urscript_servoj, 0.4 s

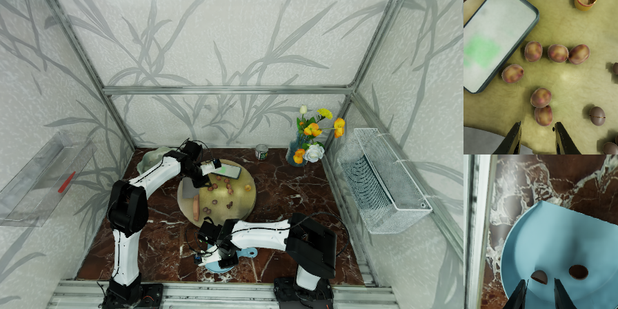R joints 67 97 57 -45 -5 -36, 105 -25 43, -4 12 -99, 98 22 -1, 31. L joints -24 123 103 -50 19 42, 419 46 106, 13 -44 -89, -95 -32 2, 35. Camera -112 -62 888, 67 -1 -75, -3 -100 -2
servoj([1.1629, 1.6885, 0.9941, -0.7832, -0.0825, -0.6217]) # right
rq_move(173) # right
servoj([-0.4205, 2.1410, 1.7971, -0.8791, 0.3295, 0.7373]) # left
rq_move(163) # left

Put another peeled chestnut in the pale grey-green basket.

rq_move(175) # right
servoj([-0.4248, 2.1292, 1.7541, -0.8398, 0.3572, 0.7513]) # left
rq_move(164) # left
